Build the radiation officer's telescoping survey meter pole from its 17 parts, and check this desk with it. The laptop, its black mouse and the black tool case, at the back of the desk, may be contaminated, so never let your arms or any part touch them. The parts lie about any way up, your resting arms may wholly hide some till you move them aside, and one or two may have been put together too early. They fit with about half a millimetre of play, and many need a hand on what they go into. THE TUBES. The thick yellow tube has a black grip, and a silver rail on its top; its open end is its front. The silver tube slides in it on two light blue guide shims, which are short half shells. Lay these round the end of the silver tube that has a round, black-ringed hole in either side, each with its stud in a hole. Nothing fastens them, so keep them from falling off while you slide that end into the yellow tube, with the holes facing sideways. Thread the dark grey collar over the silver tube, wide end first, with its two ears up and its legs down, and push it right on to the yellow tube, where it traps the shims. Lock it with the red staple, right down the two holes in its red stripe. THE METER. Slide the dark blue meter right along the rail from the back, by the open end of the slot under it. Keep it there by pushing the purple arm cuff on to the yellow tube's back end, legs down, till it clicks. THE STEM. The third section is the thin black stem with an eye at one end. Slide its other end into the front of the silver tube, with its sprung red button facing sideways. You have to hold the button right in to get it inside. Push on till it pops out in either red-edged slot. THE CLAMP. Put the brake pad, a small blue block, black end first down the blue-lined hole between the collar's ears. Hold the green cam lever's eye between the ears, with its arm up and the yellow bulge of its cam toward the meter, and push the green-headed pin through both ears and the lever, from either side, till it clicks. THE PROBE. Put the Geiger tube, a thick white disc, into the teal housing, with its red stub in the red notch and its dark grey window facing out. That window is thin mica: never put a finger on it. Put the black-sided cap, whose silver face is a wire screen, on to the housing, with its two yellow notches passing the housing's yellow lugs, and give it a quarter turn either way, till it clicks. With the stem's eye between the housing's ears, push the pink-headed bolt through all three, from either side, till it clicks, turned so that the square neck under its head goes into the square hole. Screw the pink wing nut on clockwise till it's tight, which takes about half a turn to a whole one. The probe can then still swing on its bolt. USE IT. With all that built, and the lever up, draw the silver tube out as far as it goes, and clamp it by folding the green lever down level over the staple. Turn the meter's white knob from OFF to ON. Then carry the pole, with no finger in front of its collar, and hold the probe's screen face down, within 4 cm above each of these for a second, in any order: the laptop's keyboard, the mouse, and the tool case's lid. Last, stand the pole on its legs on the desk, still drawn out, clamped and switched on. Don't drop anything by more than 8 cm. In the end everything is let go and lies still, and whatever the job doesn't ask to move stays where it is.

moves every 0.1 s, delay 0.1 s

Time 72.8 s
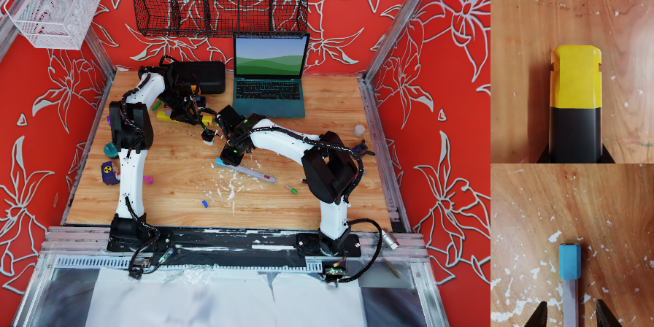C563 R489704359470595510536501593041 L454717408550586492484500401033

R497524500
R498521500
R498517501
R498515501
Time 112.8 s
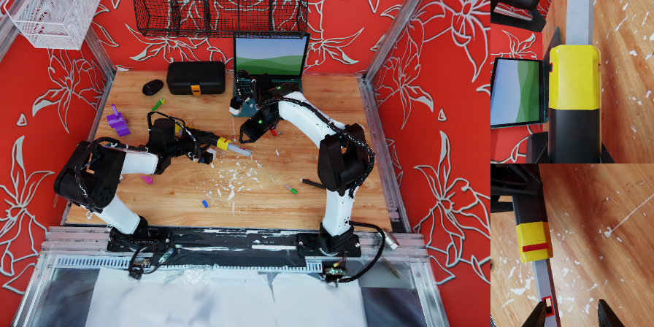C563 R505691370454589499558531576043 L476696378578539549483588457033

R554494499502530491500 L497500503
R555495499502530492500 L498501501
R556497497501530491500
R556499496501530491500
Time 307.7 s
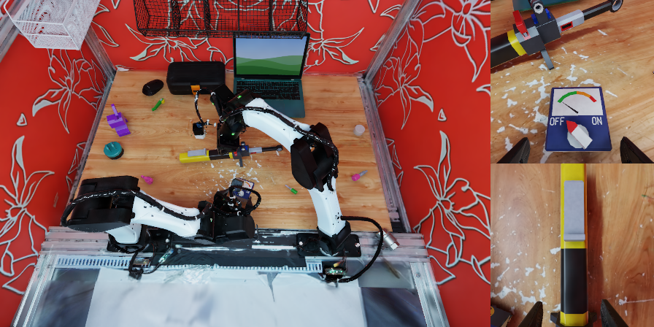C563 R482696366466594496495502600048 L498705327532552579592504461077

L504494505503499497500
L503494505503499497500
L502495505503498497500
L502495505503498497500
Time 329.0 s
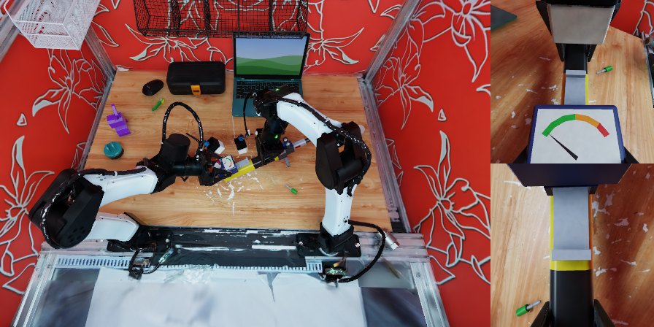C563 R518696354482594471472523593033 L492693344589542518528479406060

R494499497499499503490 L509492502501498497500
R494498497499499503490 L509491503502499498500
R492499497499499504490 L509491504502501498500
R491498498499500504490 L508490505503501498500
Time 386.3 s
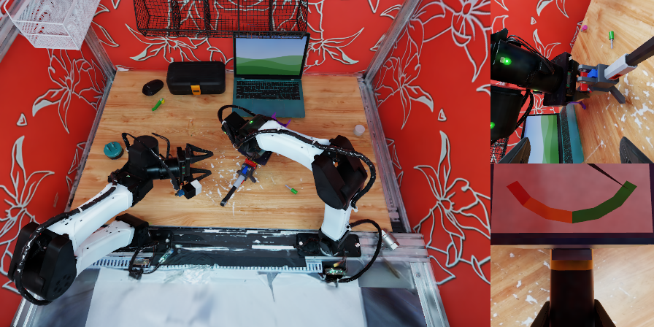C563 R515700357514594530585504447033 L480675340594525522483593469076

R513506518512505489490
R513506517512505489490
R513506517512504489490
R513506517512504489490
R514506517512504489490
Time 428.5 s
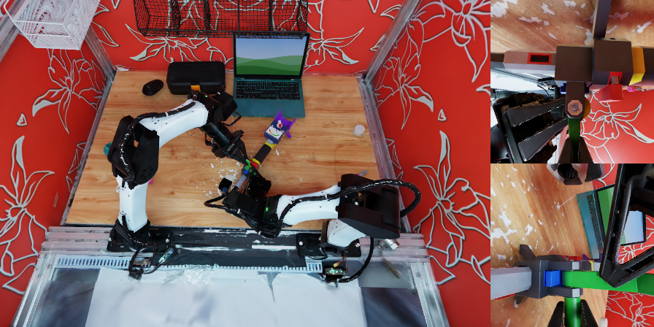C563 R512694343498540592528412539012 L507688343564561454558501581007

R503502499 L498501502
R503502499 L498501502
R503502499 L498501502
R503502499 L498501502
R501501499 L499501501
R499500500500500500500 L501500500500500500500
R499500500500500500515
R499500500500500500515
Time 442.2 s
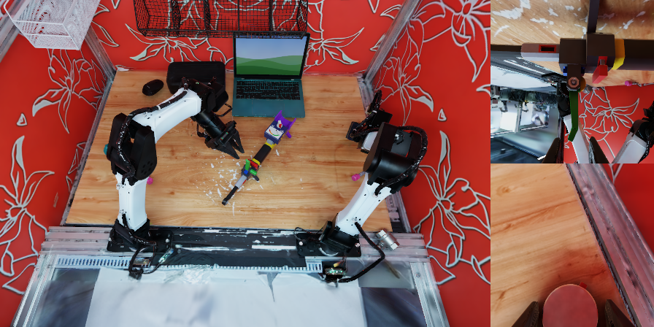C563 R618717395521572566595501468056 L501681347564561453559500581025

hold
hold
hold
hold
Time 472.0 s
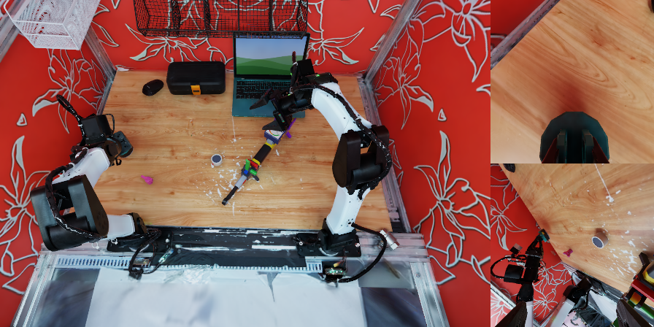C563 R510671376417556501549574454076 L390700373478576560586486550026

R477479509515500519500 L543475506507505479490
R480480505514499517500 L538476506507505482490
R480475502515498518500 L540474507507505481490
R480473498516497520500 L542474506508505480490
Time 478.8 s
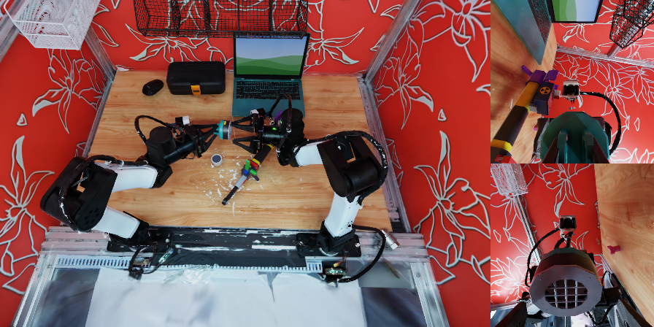C563 R490675364400502508501598482076 L483674372580508560499401514026

R492497508
R490498507
R489498507
R490498507
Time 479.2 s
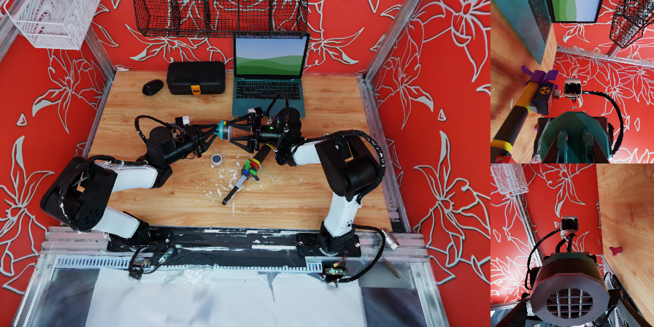C563 R488675364400502508501599483076 L483674372580508560499401514026

R493498507
R496499507
R497499506
R498499506
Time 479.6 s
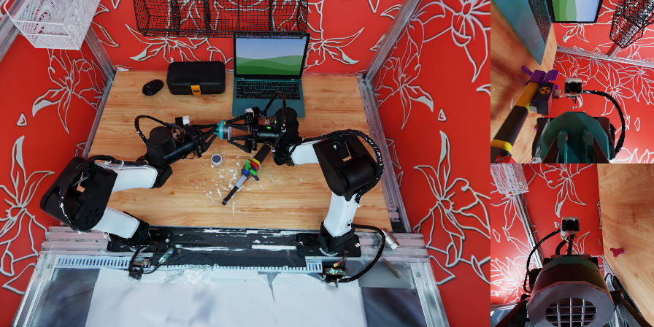C563 R486674365400502508500599483076 L483674372580508560499401514026

R498499506
R498499506
R498499505
R499498503
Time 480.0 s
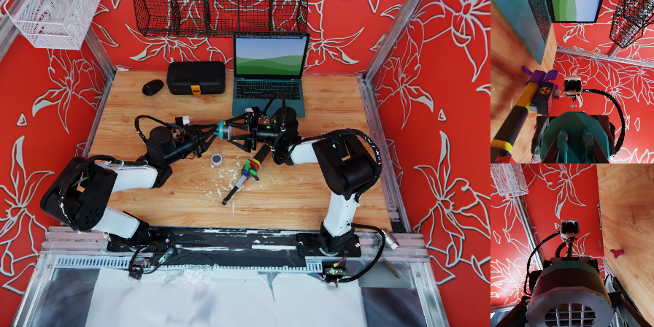C563 R486675366400502509500598482076 L483674372580508560499401514026

R500498501
hold
hold
hold
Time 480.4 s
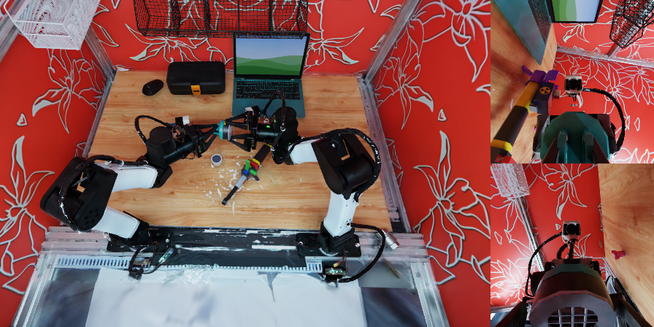C563 R486674366400501509499599483076 L483674372580508560499401514026

R500500500500500500480
R500500500500500500480
R500500500500500500489
R500500500500500500494
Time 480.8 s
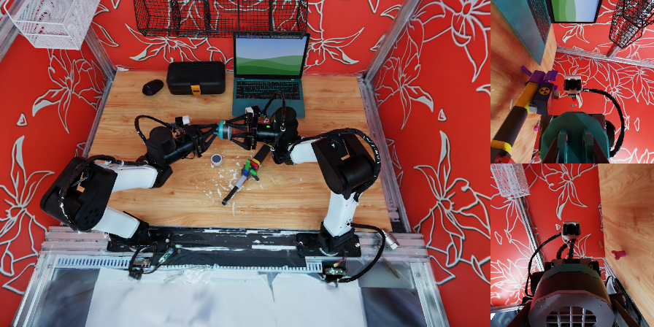C563 R486674366400501509499598483062 L483673372579508560499401514026

R500500500500500500494
R500500500500500500494
R500500500500500500504
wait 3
R499500499507498500500 L502500498494502500490
R498500497514497500500 L505499497488503501490
R498499497514497500500 L504498497488503501490
R497498497519497500500 L504498497485503501490
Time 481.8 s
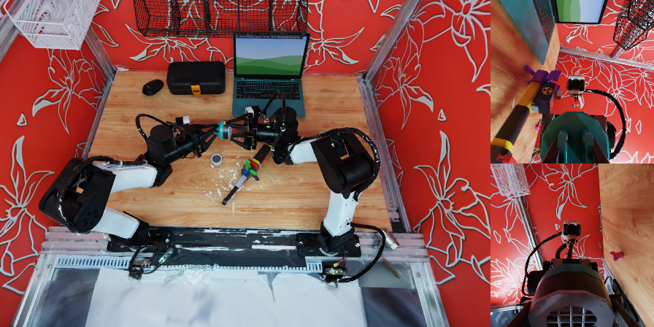C563 R486675367400501509500599487062 L483674372579512560501402519026

R497500497521497499500 L503499496481503501490
R497501496524497498500 L503500496477503501490
R497501495526497497500 L503501495475503501490
R497502495526497497500 L503502494474503500490
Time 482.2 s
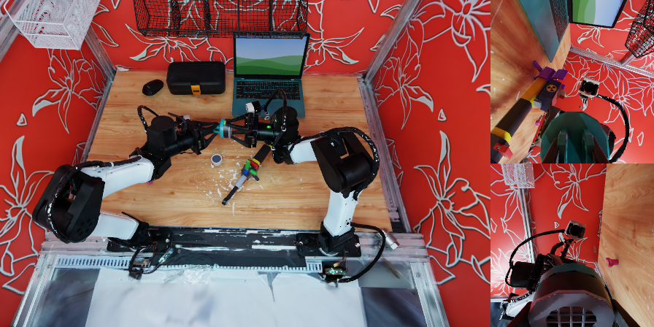C563 R486674368400500509500600504062 L484673373579523557504406533026

R497502495526497497500 L502502494474503500490
R496502494526496497500 L502502493474502500490
R496502494526496497500 L502502493473502500490
R496502494526496497500 L502502493473502500490
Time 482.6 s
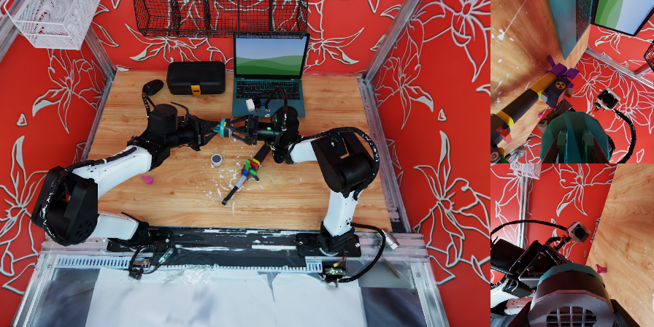C563 R486675368400501509503596526062 L484674373578537550507415552026

R496503494526497496500 L502503493472502500490
R497504494525497496500 L502504493472502499490
R497504493525497496500 L502504492472501499490
R497504493518496497500 L502504492478501498490
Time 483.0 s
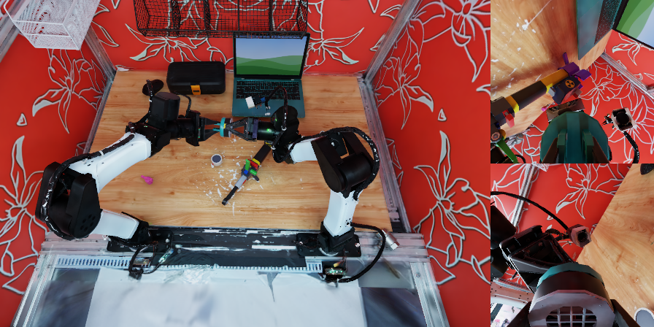C563 R486675369400502509506587548062 L484674373577550540510429570026

R497503493512496498500 L502503492485501498490
R497503493507497498500 L502502493490501497490
R497502493504497498500 L502502493492501497490
R497502493502497499500 L502502494493501497490
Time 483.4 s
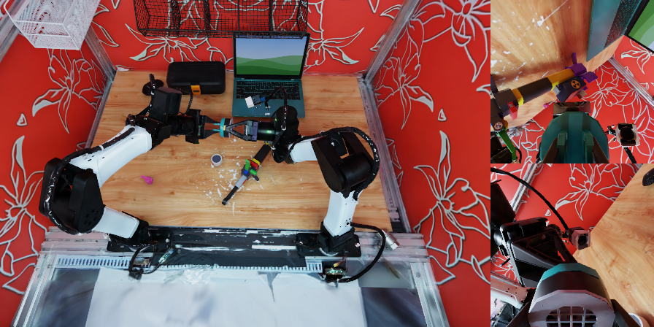C563 R486676369400502509507581558062 L483675372576554535510437577026

R497502494501497499500 L503501494494502497490
R497501494 L503500495495502497490
R498500495 L503499496497502498490
R498499496 L503498497499502498490
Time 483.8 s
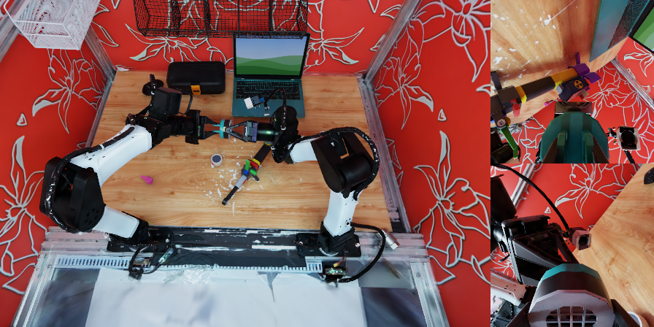C563 R486676369400503508507580559062 L483676371577555533509440580026

R498499497 L503497498
R499498498 L503497498
R499498498 L503497499
R499498498 L503497499
R499498498 L503497499
R499498498 L503497499
R499498498 L503497499
R499498498 L503497499
R499498499 L503497499
R499499499 L503497499
R499499498 L503497499
R499498499 L502499500500501499490
R499498499 L500501500500500500490
R500499499497499501500
R501500499494499502500
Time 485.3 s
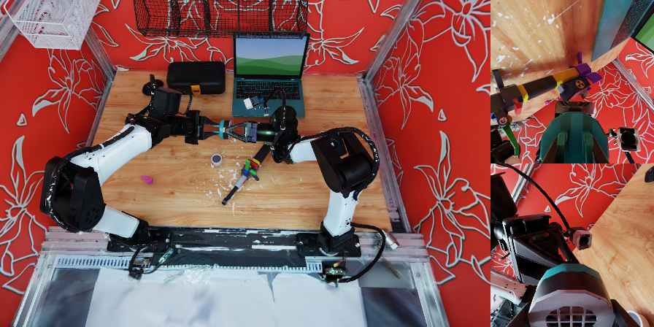C563 R486677368400504507507580559062 L483676371577556532509442581026

R502500499493499503500
R503500498492499502500
R504501498498499502500
R505501499504499501500
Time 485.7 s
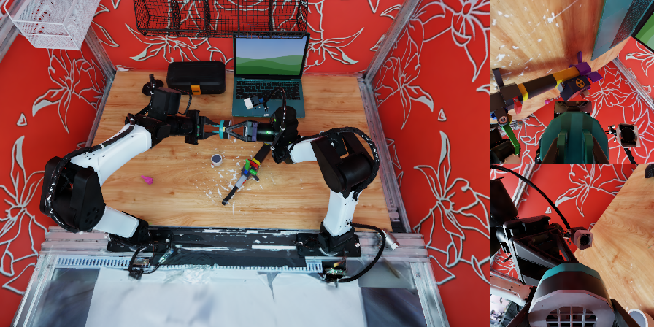C563 R486676368400503507506583555062 L483676371577555531509442581026

R505501499503499501500
R506502499501499501500
R507502499
R509502499
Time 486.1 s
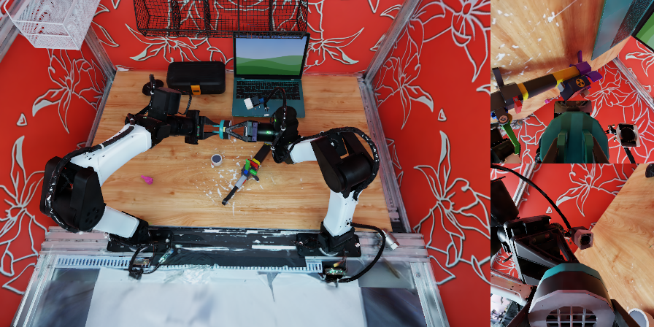C563 R486676368400503507506583555062 L483675371578555531509442581026

R510502499
R512502499 L500502501
R511502499 L499502502
R510502500 L498502502
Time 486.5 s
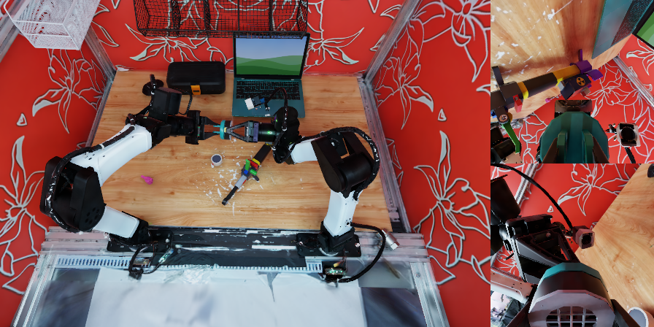C563 R487676367400502505505583556062 L484675370578555530509442581026

R508502501 L497502503
R508502501 L497502503
R508502501 L497502503
R508502501 L497502503
R508502501 L497502503
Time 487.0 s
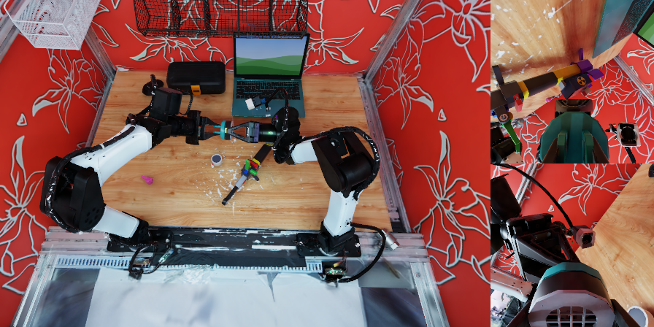C563 R487676367400502505504583556062 L484675370578555530510442581026

R506502502 L496502504
R505502502 L495501504
R503502502 L494501504500497501490
R502502501 L495501504
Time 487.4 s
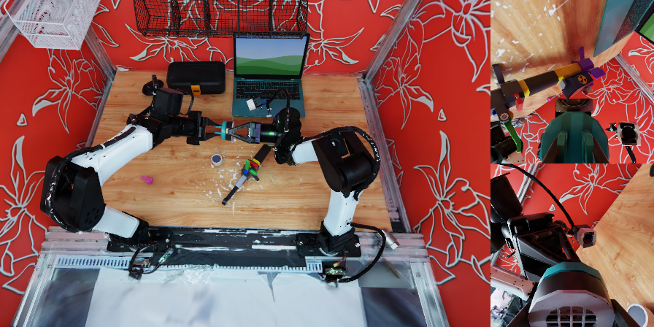C563 R488676367400501504504583556062 L485675370579554529510442581026

R502502501 L496502503
R501502501 L496502503
R501502501 L496501503
R501502501 L496501503
R500502501 L497501502
L497501502
L497501502
L497501502
L498501502
L498501501
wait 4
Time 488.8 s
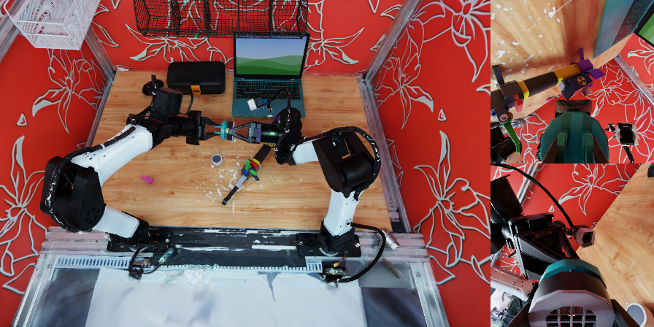C563 R489676367400501505504583556062 L484676370578555530510442581026

hold
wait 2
R503500500500501500500
R506500499500502499500
R514500497
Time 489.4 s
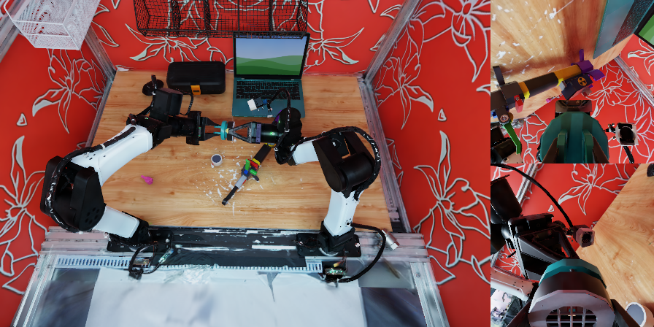C563 R489677367400502506505583555062 L484676370578555530510442581026

R519498496500502499500
R517494500503503500500 L505499493499503499490
R516491503505503501500 L506500491498504499490
R514492503505503501500 L506500491498504499490
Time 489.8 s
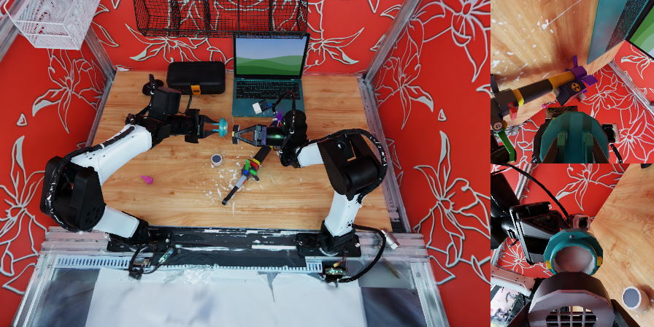C563 R493678365400504505506585552062 L483676373576555535507440580026

R514493503504503501500 L504500492498504499490
R513492503505503501500 L504500493498503499490
R511491503505502501500 L503500493498503499490
R511492503505502501500 L502500495
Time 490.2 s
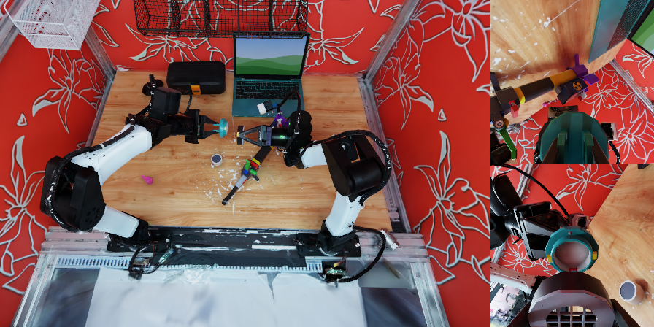C563 R497678364400504506506586551062 L483676372577555533508441580026

R511493503505502501500 L502500497
R509494503505502501500
R506493503505502501500
R504492503505502501500
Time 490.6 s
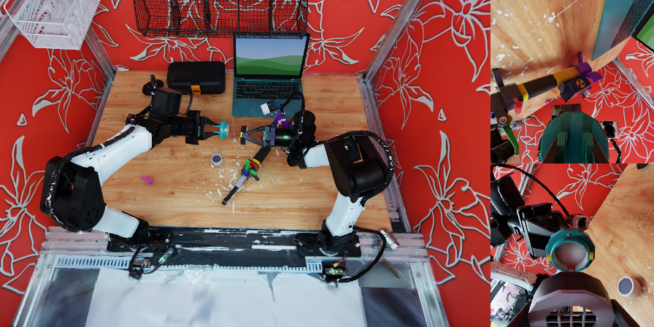C563 R500678364400504505506586551062 L483676371577555531509442581026

R503492504505503501500
R503492504505503501500
R503493505505503501500
R502493505505503501500
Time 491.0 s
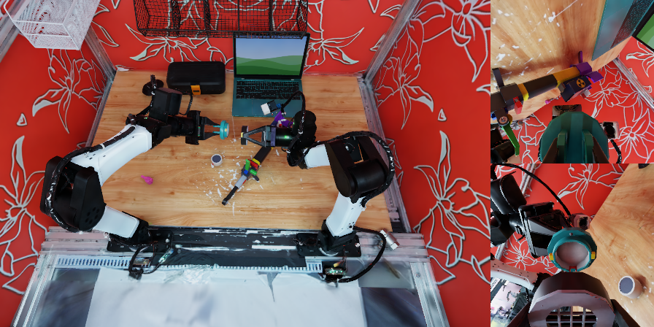C563 R500678363400503505506585552062 L484676371577555531509442581026

R501495504504503500500
R500496503503502500500
R500498502
hold
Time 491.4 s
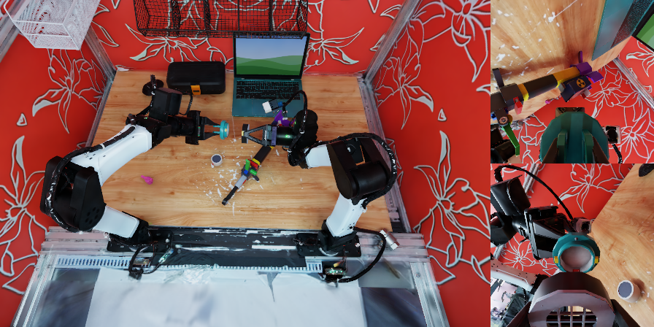C563 R500676364400503507506583555062 L484676371577555531509442581026

R500502501
hold
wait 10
R508507495496505495500
R516513489493510490500
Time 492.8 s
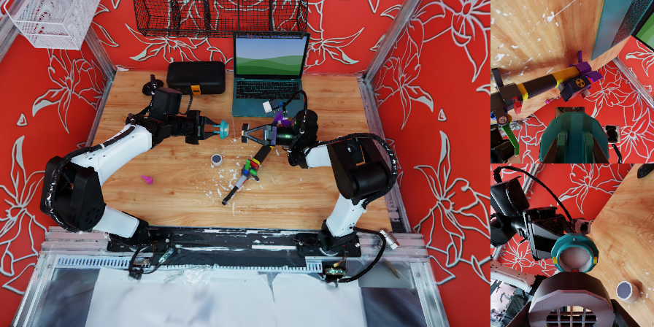C563 R501676364400503508507583555062 L484676371577555531509442581026

R524516484491514485500
R526516484492515482500
R526522486491515480500
R526531485488514477500
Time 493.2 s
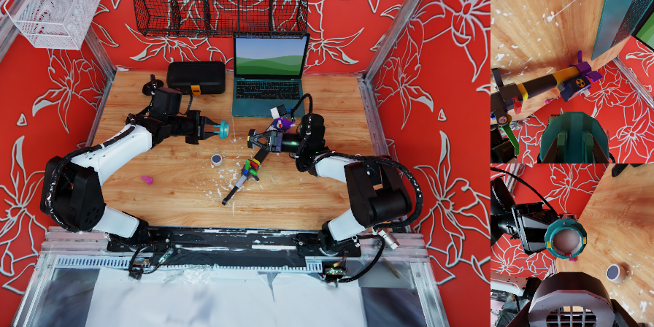C563 R507678360403516520524584548062 L484676371577555531509442581026

R527536483487512475500
R528536482487511474500
R528533481488509473500
R527529481489507473500
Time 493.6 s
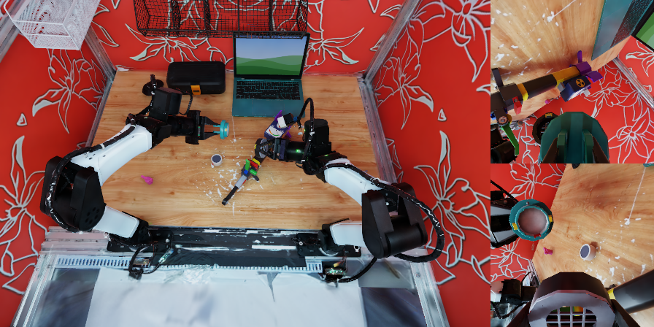C563 R515685354413539529548581535062 L484676371577555531509442581026

R526523483490505472500
R525519484491503472500
R525517483492501472500
R524517480492499473500
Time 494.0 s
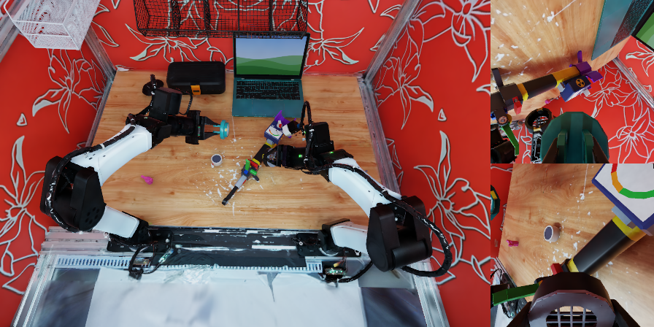C563 R524692350428564529570568523062 L484676371577555531509442581026

R524517479492497473500
R523515480492495473500
R523513481492494473500
R523514482491493473500
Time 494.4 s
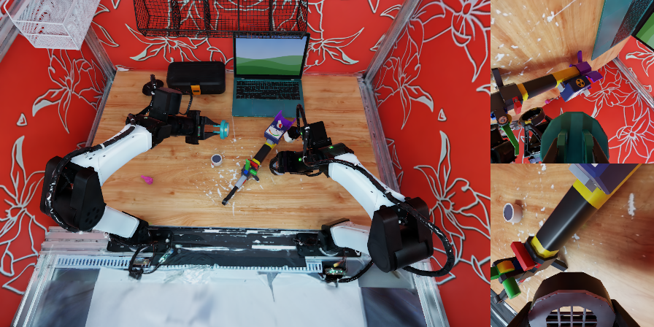C563 R531697344447582521585550519062 L484676371577555531509442581026

R523515481491492473500
R524515481490492474500
R523513481491491474500
R524512482490490474500
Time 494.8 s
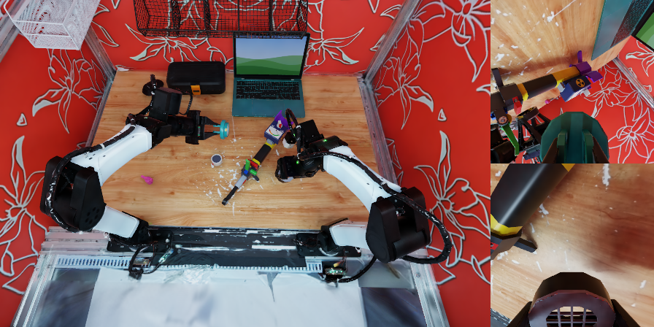C563 R538701339468594510593529522062 L484676371577555531509442581026

R522512483491490475500
R521512485491491478500
R517510487493493482500
R512509491495495488500
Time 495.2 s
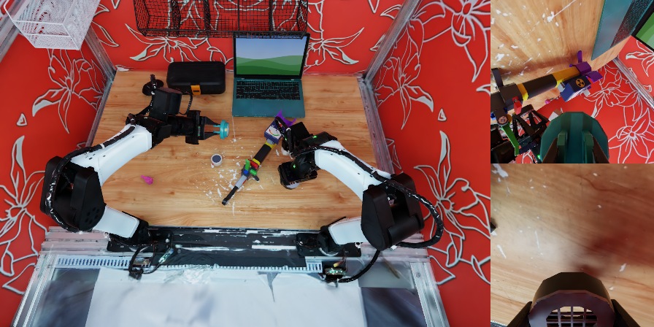C563 R544706335489599500595511529062 L484676371577555531509442581026

R507507494497496492500
R504508496498497495500
R503510495498498496500
R502511494498498497500
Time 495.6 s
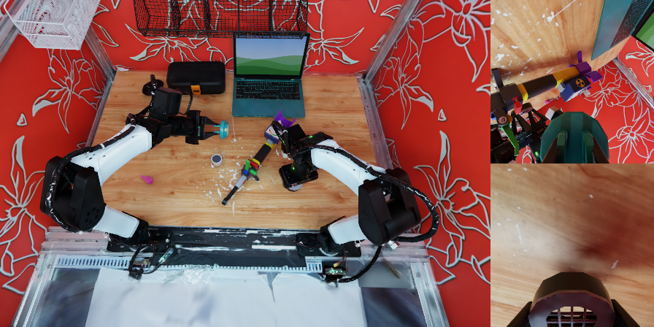C563 R546708334495600498595505531062 L484676371577555531509442581026

R502512494497499497500
R501511495497499497500
R500508495497499498500
R500506495498499498500
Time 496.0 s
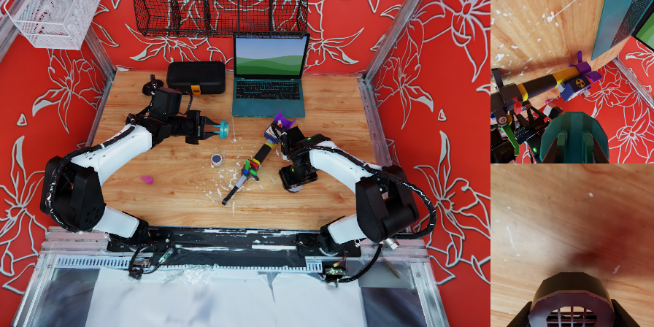C563 R547710334497600497595504532062 L484676371577555531509442581026

R500504494498499498500
R501503494498499498500
R501503494497499498500
R501503493497499498500
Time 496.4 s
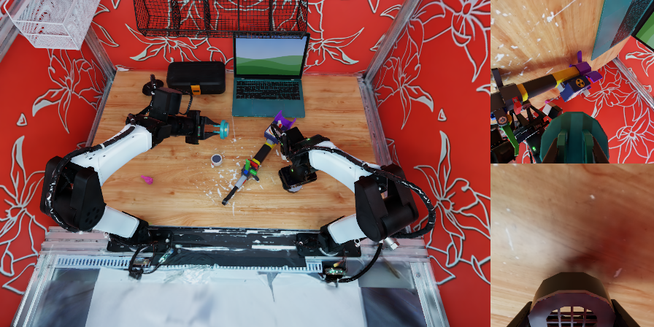C563 R546711334497600498595504532062 L484676371577555531509441581026

R501502494497499498500
R502502494
R502501496
R502500497
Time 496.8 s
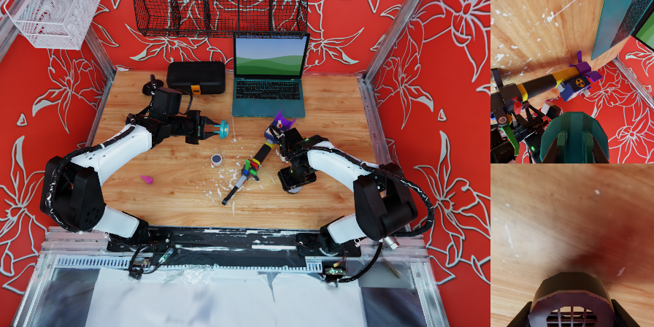C563 R546711333498600496594503533062 L484676371577555531509441581026

R501500498
hold
hold
hold
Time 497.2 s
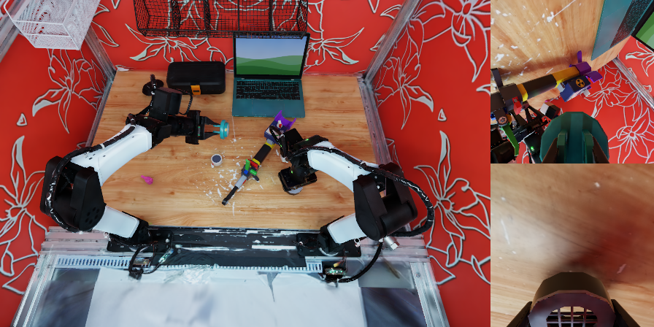C563 R547711333499600495594503533062 L484676371577555531509441581026

hold
R500503500
R500506500
R500508500
R500509501
R499509503
R499508504
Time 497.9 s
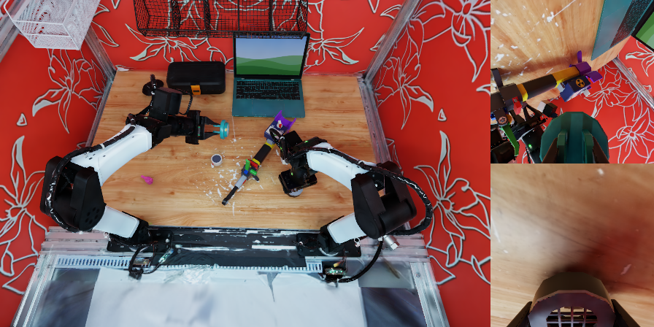C563 R547714331500600493594503533062 L484676371577555531509441581026

R498506505
R498503505
R498501505
R498501505
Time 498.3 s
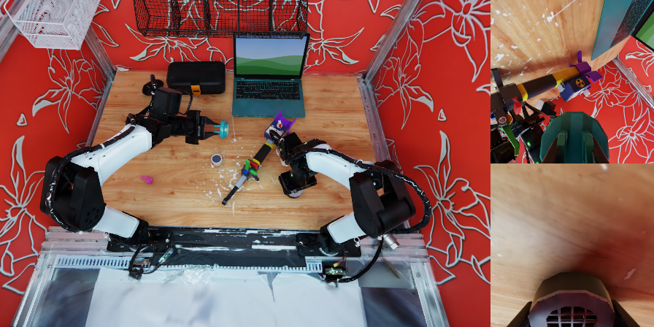C563 R547715331500600493594503533062 L484676371577555531509441581026

R498501505
R498501505
R498501504
R499501503
R499501502
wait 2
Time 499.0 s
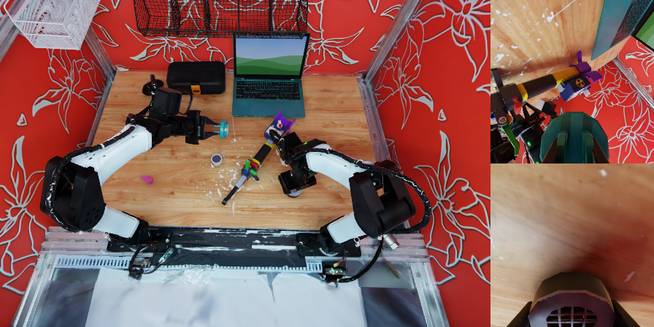C563 R547715332499600494594503533062 L484676371577555531509441581026

R500501501500500500514
R500501501500500500511
R500500500500500500507
R501499498
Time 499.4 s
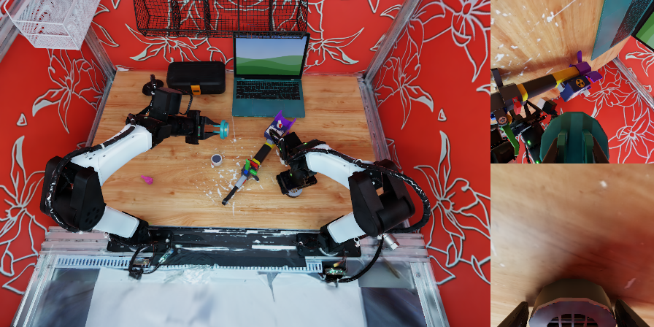C563 R547716333498600496594503533073 L484676371577555531509441581026

R501498497
R501498497
R501486498 L485497499
R501474498 L470493500
R500463500 L459490498
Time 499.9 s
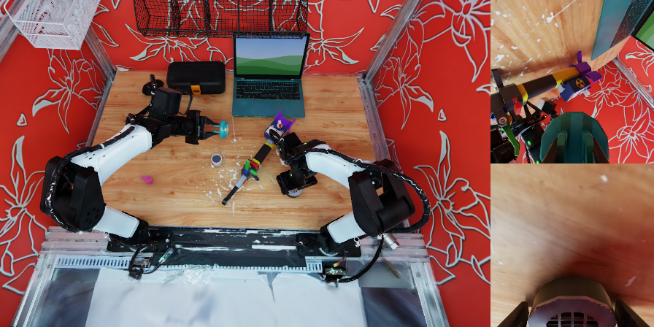C563 R547715332499600494594503533073 L482676372577555532509441580026

R495455506502500501484 L455485494
R493454507502500500484 L459481488500504499490
R492455506501500499491 L461481484499505499490
R488456507 L462483483498506499490
